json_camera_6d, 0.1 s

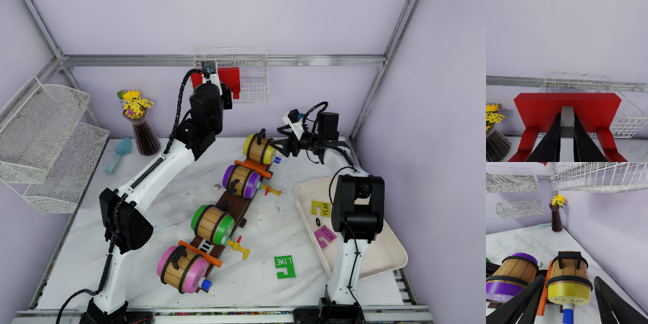R 118 -88 931, -86 -18 47, 45 -68 57, 68. L -84 -239 796, -1 -78 62, 100 -4 -3, 16. Camera 884, 0 -64 -77
{"right": {"position": [0.118, -0.088, 0.931], "rotation": [-0.221, -0.710, -0.669, 0.454, -0.682, 0.573], "gripper": 0.068}, "left": {"position": [-0.084, -0.239, 0.796], "rotation": [-0.048, -0.619, -0.784, 0.999, -0.038, -0.031], "gripper": 0.016}}

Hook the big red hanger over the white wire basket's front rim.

{"right": {"position": [0.118, -0.088, 0.931], "rotation": [-0.220, -0.710, -0.669, 0.453, -0.682, 0.574], "gripper": 0.068}, "left": {"position": [-0.085, -0.239, 0.822], "rotation": [-0.027, -0.649, -0.761, 1.000, -0.026, -0.013], "gripper": 0.000}}
